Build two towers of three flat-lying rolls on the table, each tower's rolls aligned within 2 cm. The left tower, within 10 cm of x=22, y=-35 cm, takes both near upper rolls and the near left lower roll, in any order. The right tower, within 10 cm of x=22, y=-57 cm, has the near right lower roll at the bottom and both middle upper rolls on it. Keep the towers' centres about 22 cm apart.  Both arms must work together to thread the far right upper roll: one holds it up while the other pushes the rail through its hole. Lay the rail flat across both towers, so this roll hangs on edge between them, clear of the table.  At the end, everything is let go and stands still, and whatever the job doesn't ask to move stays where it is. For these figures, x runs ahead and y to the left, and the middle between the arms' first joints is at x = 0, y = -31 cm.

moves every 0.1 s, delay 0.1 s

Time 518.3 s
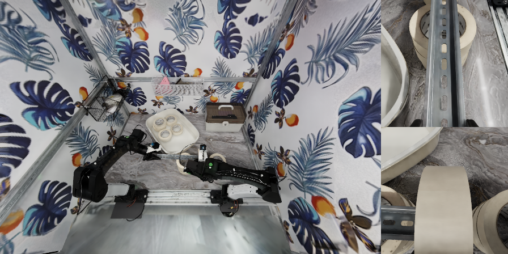C550 R517681336501572569600499500036 L452687344577563494496496400034

L519501509503496502490
L518501510504495503490
L518500512504495503490
L520500513505495503490
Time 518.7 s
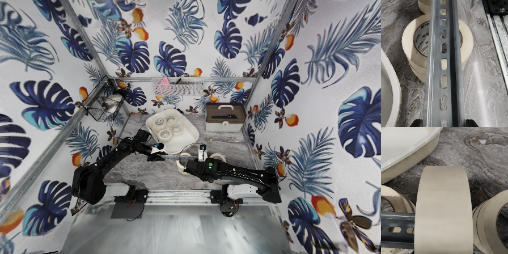C550 R517681336501572569600499500036 L459687343578563493496494400034

L522500514506495503490
L526501514506495503490
L528501514506494502490
L529502515506494502490
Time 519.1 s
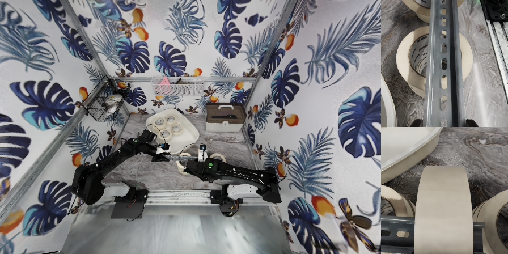C550 R517681336501572569600499500036 L468687341577563492495494400034

L529502517506494502490
L530502517506494502490
L531500518506494501490
L533496518507494500490
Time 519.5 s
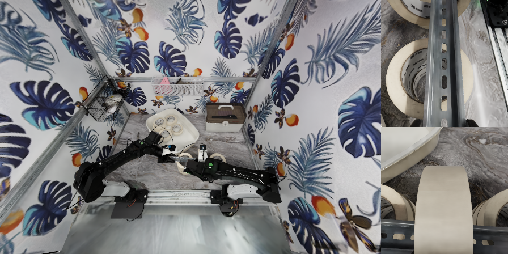C550 R517681335501572569600499500036 L476689340576565491495492400034

L535493518508495499490
R499502501 L533493518509496499490
R499504501 L530495517509497498490
R500511501 L523500517509497498490
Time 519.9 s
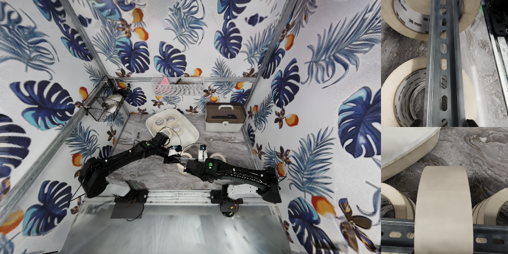C550 R517681335501573568600499500036 L484690340575565491496491400034

R500516501501502500490 L518503517509497498490
R500519501 L514506518509496498490
R499519501502502501490 L512509518509496498490
R499520501 L510512517508496498490
